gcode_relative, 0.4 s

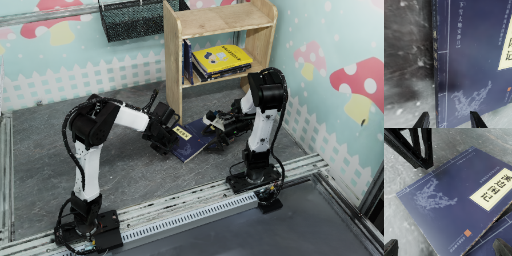R 222 -201 45, 26 83 -49, 95 -31 -3, 91. L 222 -64 43, 20 -47 -86, 33 -79 51, 36. Camera -726 236 1018, 70 -28 -66, -36 -93 1

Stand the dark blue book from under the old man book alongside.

T1 G91 G1 X-0.9 Y4.2 Z-8.2 A0.0 B0.0 C0.1 S92.2
T2 G91 G1 X0.3 Y0.2 Z-9.0 A0.0 B0.0 C0.0 S37.0
